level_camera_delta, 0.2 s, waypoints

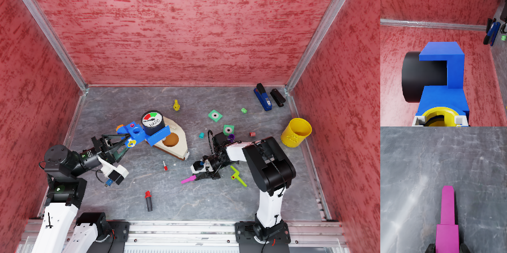R 22 909 302, -77 57 -29, -35 -1 93, 17. L -198 594 314, 85 0 52, 4 100 -6, 36. Camera 924, -1 85 52, 100 1 0

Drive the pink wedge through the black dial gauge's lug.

R500485500501500500483 L519528474500511503464
